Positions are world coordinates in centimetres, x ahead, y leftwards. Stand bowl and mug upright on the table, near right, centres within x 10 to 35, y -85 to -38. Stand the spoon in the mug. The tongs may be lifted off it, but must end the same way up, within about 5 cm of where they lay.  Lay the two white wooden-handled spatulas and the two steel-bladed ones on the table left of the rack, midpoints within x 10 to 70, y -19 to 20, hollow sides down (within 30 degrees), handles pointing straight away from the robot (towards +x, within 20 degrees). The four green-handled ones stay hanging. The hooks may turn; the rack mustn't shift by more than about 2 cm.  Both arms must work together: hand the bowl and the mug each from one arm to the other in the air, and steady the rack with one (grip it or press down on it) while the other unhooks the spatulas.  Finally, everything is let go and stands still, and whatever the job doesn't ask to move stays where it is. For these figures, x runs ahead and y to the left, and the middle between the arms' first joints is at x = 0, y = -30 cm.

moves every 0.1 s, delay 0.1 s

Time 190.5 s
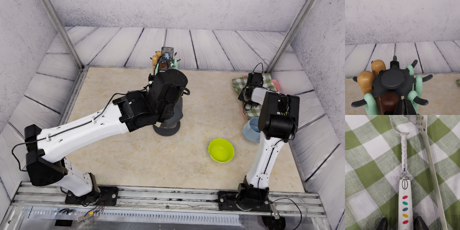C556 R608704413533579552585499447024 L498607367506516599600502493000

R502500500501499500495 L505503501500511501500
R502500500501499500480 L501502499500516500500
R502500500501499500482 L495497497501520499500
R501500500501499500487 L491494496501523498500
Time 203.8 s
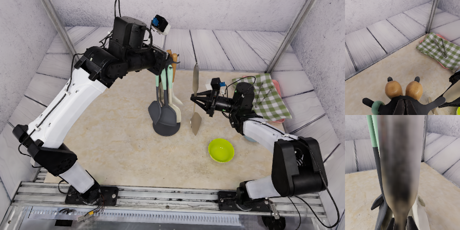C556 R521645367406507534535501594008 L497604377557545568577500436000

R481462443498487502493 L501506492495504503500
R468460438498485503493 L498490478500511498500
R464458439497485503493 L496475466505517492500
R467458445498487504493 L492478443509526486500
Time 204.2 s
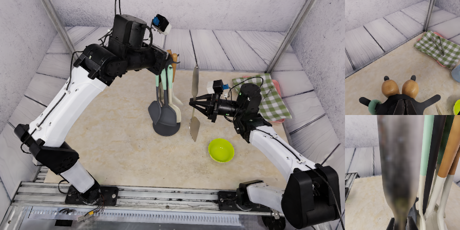C556 R515633350403505523523501597008 L497603375560546565574498433000

R470456449500488504493 L488481427512532482500
R478467462500491503493 L493504420512538480515
R485477475500494502493 L502520423513542478515
R493486489 L510545436510543479528
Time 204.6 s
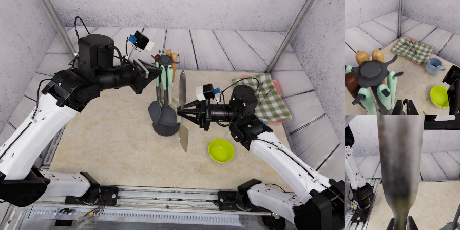C556 R505624335400503507507502600008 L490604354582531548553492416009

R497490496 L514557445509543480516
R500488498502501502493 L516556460510538482522
R500487498503501503493 L516551470511533482514
R500487498503501503493 L526526476513526484508
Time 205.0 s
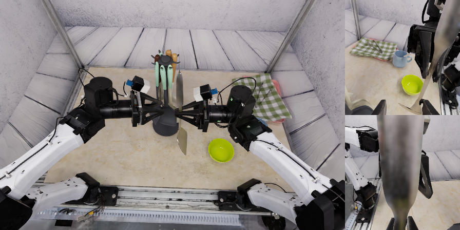C556 R503624334400504506506505600008 L493629339597517516518485403040

R500487497503500503493 L536511480514521486500
R501487497504500503493 L543489484514515488500
R501488497504500502493 L543482486512510490500
R501490498504500502493 L529485494507505494500
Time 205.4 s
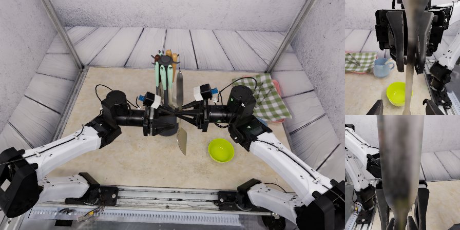C556 R503623333400503506507505600008 L504636333600505495496493400044

R500494499 L517487501505501496500
L507492504503499498500
L503498505
R500502501 L502500504
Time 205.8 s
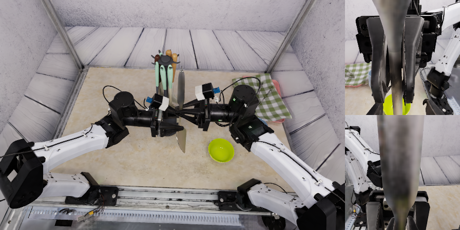C556 R503620333400501506506501600008 L510633331600501492492498400044

R500502501 L501500504
R500502501 L501500504
R500502501 L501501503
R500502501 L501502502
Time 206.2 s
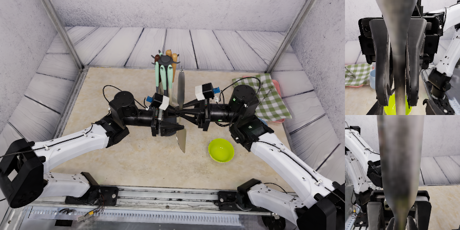C556 R503620333400501506506501600008 L510633332600501492492498400044

R500502501 L500502501
R500502501
R500502501
R500502501
R500502501
R500502501
R500502501
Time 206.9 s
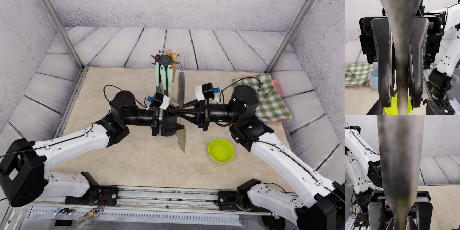C556 R503620333400501506506501600008 L510633332600501493493498400044

R500502501
hold
hold
hold
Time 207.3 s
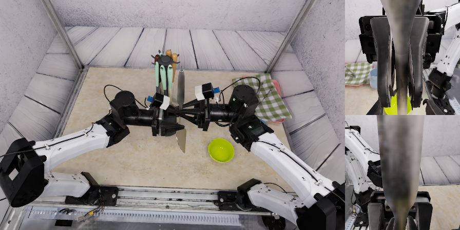C556 R503621333400501506506502600008 L510633332600501493493498400044

hold
L500500499500500500460
L500499499500500500460
L500500500500500500477
L500500499500500500494
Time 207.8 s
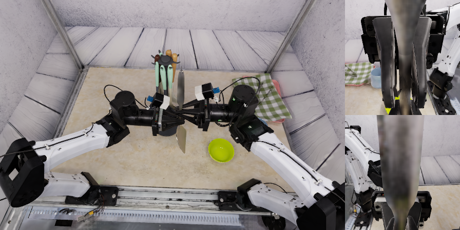C556 R503621333400501506506502600008 L510633332600501494494498400008

L500499499500500500494
L500499499500500500494
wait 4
R500500500500500500520
R500501500499500500520
R500501500499500500516
L500495500502500498494
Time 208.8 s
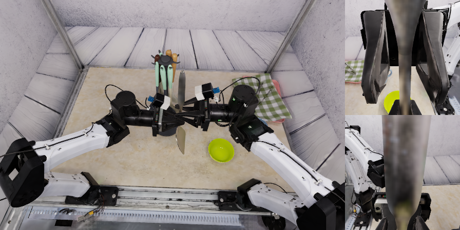C556 R503621333400501506506502600026 L510635332600503494494496400008

L500494500503500497494
L500494500503500497494
L487495498503500498494
L475497497503499498494
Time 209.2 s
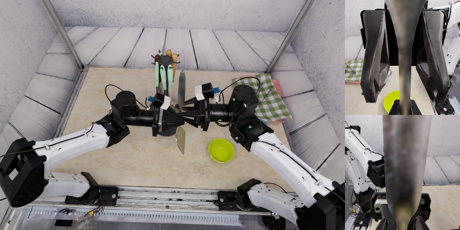C556 R503621333400501506506502600026 L510634332600503494494496400008

R503501499 L450499497503492500494
R505501498 L431501499503485501494
R509502496499499500500 L416506503501473505494
R511504495 L411512506499465508494
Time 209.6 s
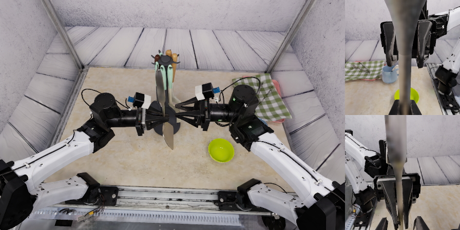C556 R504620333400501507507501600026 L494630334600499507507503400008

R514503495500498499500 L410522514493456514494
R515502496 L410531523486451518494
R516498502500499498500 L413549533473449522494
R515494507500500498500 L413559538464449523494
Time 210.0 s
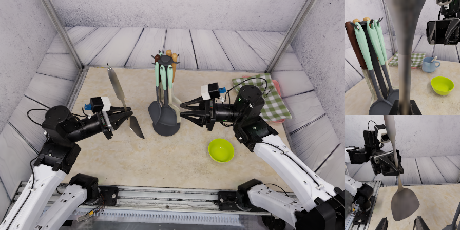C556 R508620334400501508508501600026 L464626338585503552551512415008

R513491514500501497500 L417566533457453524494
R511489520500501497500 L420569527453456523494
R508490527498502496494 L425569521450461521494
R506491530497503495494 L427566515449464519494
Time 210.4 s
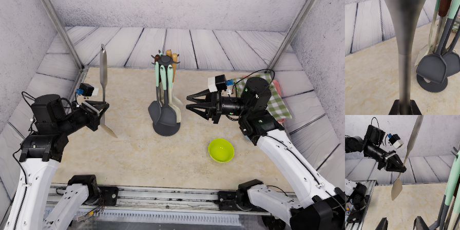C556 R513617340401502513513499599025 L440639352546543578585503448008

R504489533497504495490 L431566509447468517494
R504488535498505495494 L434565505446471514494
R504489537497505495491 L440571498445475511494
R504490539497506495494 L445574491444478508494
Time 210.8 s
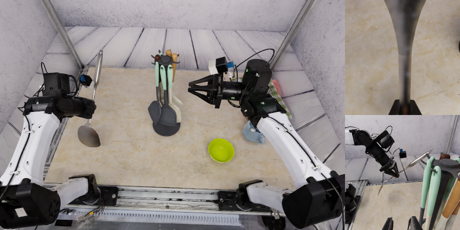C556 R514611352402506517517500598014 L419658362512584554597501477008

R503490539497506495494 L455581485449483505494
R503491537497506495500 L463586482454486503494
R503492534497505495494 L477584475463490501494
R503494530496505495500 L486578474471493499494
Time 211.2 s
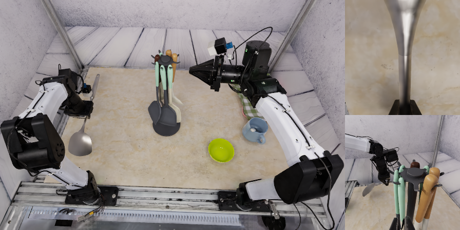C556 R515606365403510524524499597001 L405684365500600510600501493008

R502497524496504496500 L494559478482496499494
R501499520496503496500 L498547479488497499494
R499501511496501497500 L500531482492497499494
R497500504496499498500 L501522483493498499494
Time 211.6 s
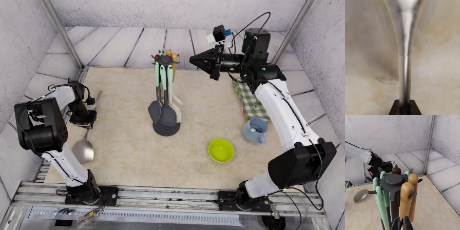C556 R515603373405513527528500596000 L402701363499600496600501496008

R498502500497499498500 L503513484493498499494
R499502499497499499500 L506508484492500498494
R500503500 L506508483492500497517
R500504500 L506508483492499497517
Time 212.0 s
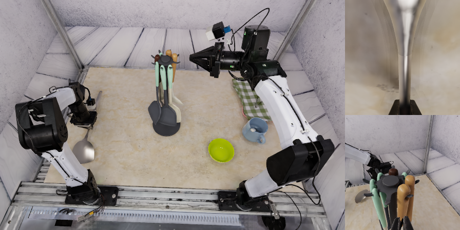C556 R515602373405514528528501596000 L402703364498600498600502496009

R499504500 L505508482492499498514
R499504500 L506508481491499497500
R499503500 L506508480490499497500
L506508479490499497500
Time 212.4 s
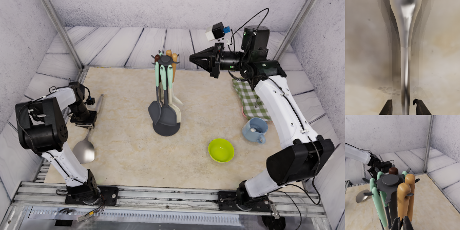C556 R515603374405515527528502596000 L402703365498600500600502496023

L506508480490500497500
R500498499 L505507482491499498500
R500498499 L505506485493499498500
L503503490496499499500
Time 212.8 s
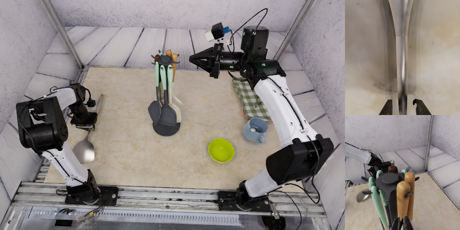C556 R515604374405515527528503596000 L402704362499600494600501496023

L501501495
hold
hold
hold
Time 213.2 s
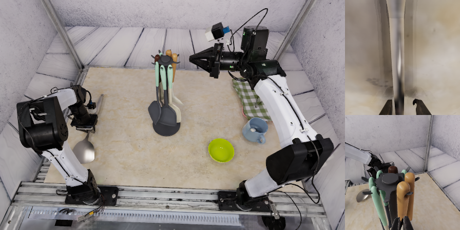C556 R515604374405515527528503596000 L403705359500600491600500497023

hold
R495501501500501500500 L499494503
R491503503499502500500 L499487504502501500500
R482505504 L501478505503501500500
R474508505 L503469507505502500500
R472509506499501500500 L508455509509504499500
R474510509 L514445510511505498500
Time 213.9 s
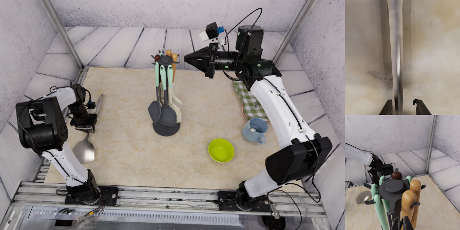C556 R510603373405515526526501596000 L403701359500599490600500497023

R481509510 L521437509514506497500
R487506508499502500500 L526435508516507497500
R494501506 L532435505517507496500
R499498504 L536435505518507495500
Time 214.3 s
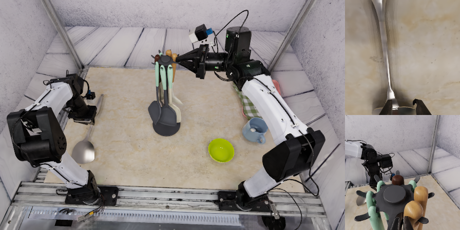C556 R504606374404516525526502597000 L409685361502600503600499491023

R500498505500508500500 L539436507519507495500
R501499507499514500500 L541438507519507494500
R502499503499519500500 L542439506519508494500
R503498497500523500500 L542439506520508493500
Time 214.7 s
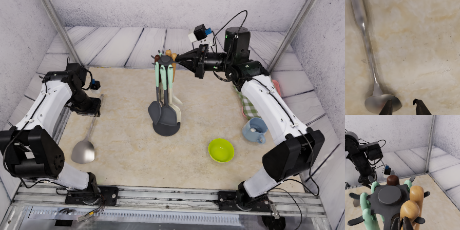C556 R504607376406517530531503595000 L421668361507598518598496482023

R504494493501526501500 L543439505520508493493
R505490492503528502500 L543438506521508493493
R504490493503529502500 L543437507522508492492
R505492496503530502500 L542435507523508492500
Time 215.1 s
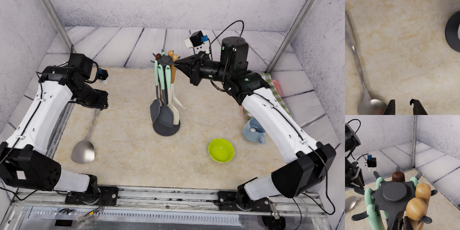C556 R503607371414519548549502587000 L435652362515593533595495471016

R505494499502531503500 L542434507524508491494
R505495500501531503500 L542432508525508491500
R505495500501531503500 L541431509525508491500
R505494500502531503500 L540430511526507491500
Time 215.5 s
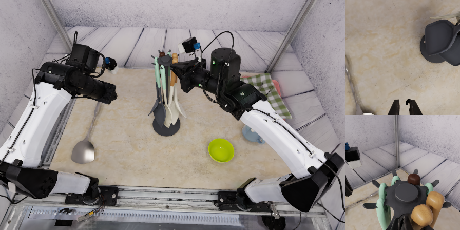C556 R499607367427519566567500574000 L448637361526585546591494460009

R504494501502531504500 L541432513526507490500
R503494502502532504500 L543435515525507490500
R501494503502531504500 L544435516525507490492
R499495505501530504500 L546433516526507489492
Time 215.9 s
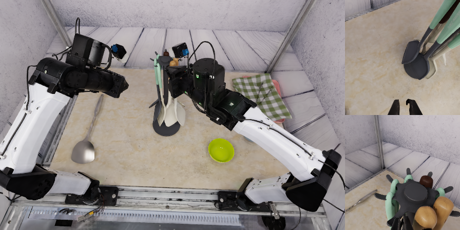C556 R495607364444519581582497557000 L462621361539573556586494449005

R499494504502527504500 L547434516525507488500
R500493502502524504500 L548434514525507488500
R504490490501517504500 L544439514524506488500
R507487480501511504500 L539445513522505489500
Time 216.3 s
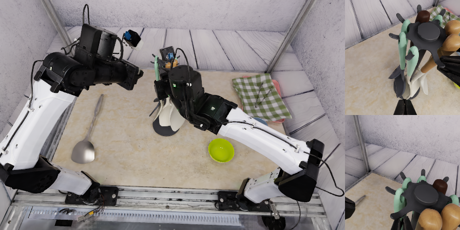C556 R490607364461518590591496540000 L477608362550560562579496439000

R507493468500498504500 L525454512518503490500
R506500462499488503500 L517459511516501491500
R518510472499479504514 L508465509513500492500
R524518484499472505505 L505468507512500493500
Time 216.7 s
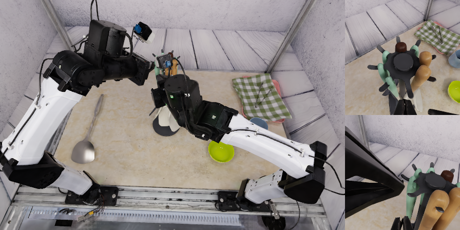C556 R490607355456519588589497545001 L485603364556552564576498435000

R528526496501468507507 L504471506510500494500
R526527502503466509500 L503472505510500494500
R517527500505461510514 L503473505510500495500
R511525498506458510510 L503474505509500495500
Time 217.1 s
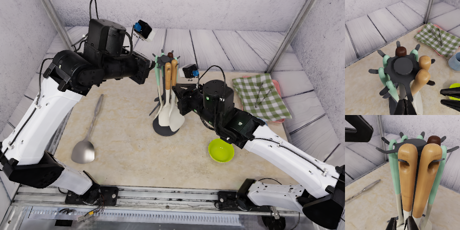C556 R504620357437521575577503564011 L486601364557550565576498435000

R510524500508457511515 L502476504509500495500
R510524500509456511510 L502482503507500496500
R510523504511457511509 L501491502504500498500
R512521507512459510500 L500496500
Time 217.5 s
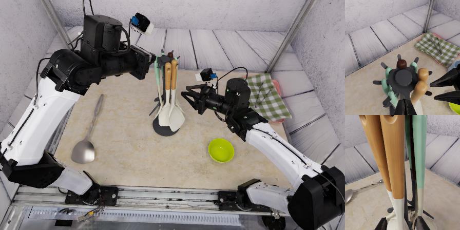C556 R512633364415515551553511584028 L487596365559543568576499435000

R508509502514466509500
R504499496515473507500
R499487490514482506500 L499501498
R498482489512489504500 L499501498
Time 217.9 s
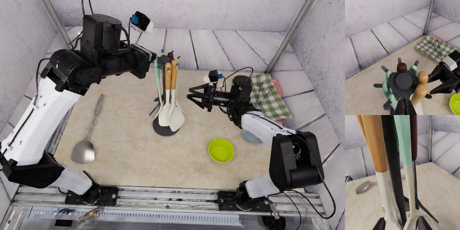C556 R517642369404506526526511596031 L487595366559542569576499435000

R499486492509494503500 L499501499
R499491496505497501500
R500494499 L499501499
R500496500 L499501499
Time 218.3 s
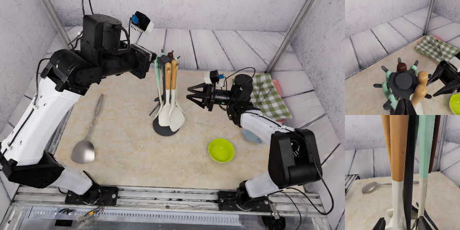C556 R516638367402501518518503598031 L487595366559542569576499435000

L499501499
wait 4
L500502499
L500502499
hold
L500502500
L500502500
hold
hold
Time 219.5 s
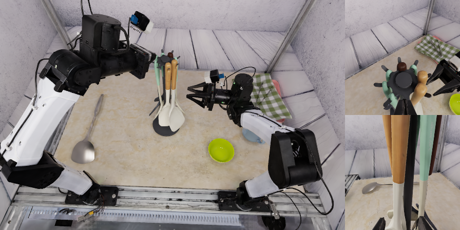C556 R516638367402501518518502598031 L487595365559542569576499435000

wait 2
R495498502500502500500 L502502503
R489496504500504500500 L505503506499500501500
R480498505498505499500 L508505510
R471499503497504499500 L512507514498500502500
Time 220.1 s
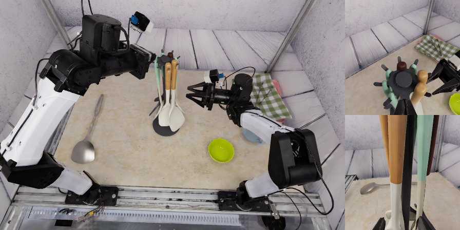C556 R515638367402501520520502598031 L487595365559543569576499435000

R468500502496503498500 L515509520497500503500
R469504504495503498500 L517508522497500503500
R474506506495503498500 L517509522497500503500
R478509508495502498500 L516511520497500503500
